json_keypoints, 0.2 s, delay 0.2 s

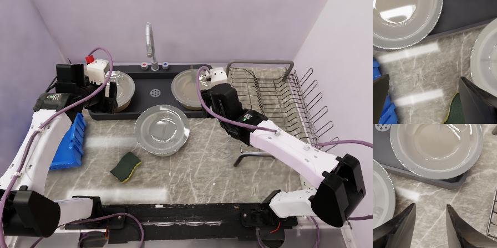R 352 -98 223, 86 21 -46, 27 -96 7, 39. L 347 272 240, 72 -15 -68, -24 -97 -5, 83. Camera -121 9 860, 51 -3 -86, -2 -100 2
{"right": {"points": [247.9, -122.6, 278.2, 343.8, -69.3, 221.3, 359.5, -126.0, 225.2]}, "left": {"points": [260.9, 289.8, 321.5, 334.8, 221.9, 237.7, 360.0, 321.9, 242.6]}}

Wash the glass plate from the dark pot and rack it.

{"right": {"points": [228.2, -117.6, 271.6, 325.8, -64.4, 218.0, 345.9, -116.1, 234.4]}, "left": {"points": [214.7, 274.9, 290.9, 271.8, 213.8, 190.6, 309.6, 308.3, 207.6]}}
